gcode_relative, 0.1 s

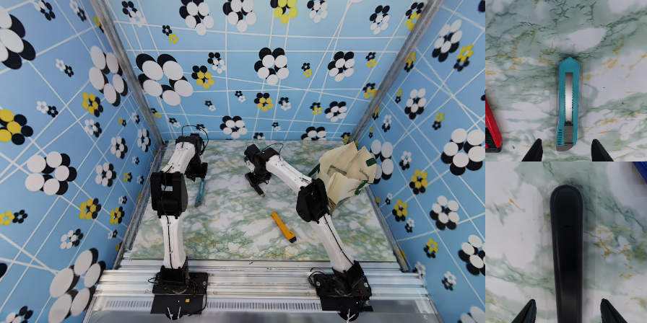R 433 7 48, 16 10 -98, 51 -86 0, 51. L 424 288 88, -1 0 -100, -1 -100 0, 39. Camera -120 71 885, 64 0 -77, 1 -100 0

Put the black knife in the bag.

T1 G91 G1 X1.1 Y0.4 Z-6.5 A-0.1 B0.2 C0.1 S51.7
T2 G91 G1 X0.0 Y0.0 Z0.0 A0.0 B0.0 C0.0 S40.3
